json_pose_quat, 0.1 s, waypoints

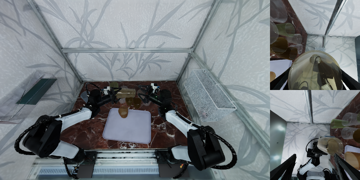R 364 -95 290, 55 84 1, 4 -1 -100, 94. L 388 52 236, 59 -80 -13, 11 -7 99, 82. Camera -48 -59 799, 64 0 -77, 0 -100 0
{"right": {"position": [0.364, -0.095, 0.290], "rotation": [0.677, -0.677, 0.187, -0.219], "gripper": 0.094}, "left": {"position": [0.388, 0.052, 0.236], "rotation": [0.632, 0.707, 0.253, 0.193], "gripper": 0.082}}

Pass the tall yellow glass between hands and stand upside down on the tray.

{"right": {"position": [0.370, -0.095, 0.272], "rotation": [0.674, -0.673, 0.214, -0.217], "gripper": 0.095}, "left": {"position": [0.390, 0.047, 0.269], "rotation": [0.667, 0.675, 0.230, 0.218], "gripper": 0.068}}
